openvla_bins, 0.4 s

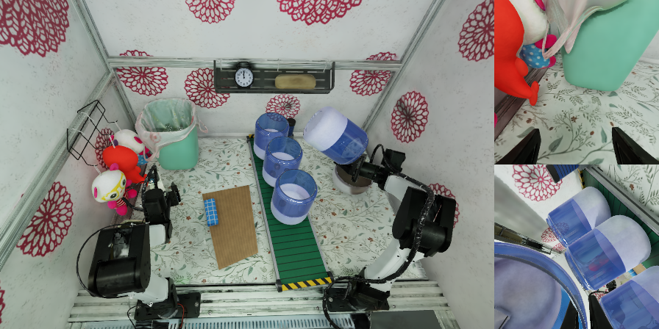R 355 -13 904, -80 -33 50, -16 92 35, 9. L -325 90 901, -24 -50 83, 96 -23 15, 70. Camera 888, 2 -62 -78

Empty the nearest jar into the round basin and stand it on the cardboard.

73 126 94 164 165 58 0 128 128 128 128 128 128 192
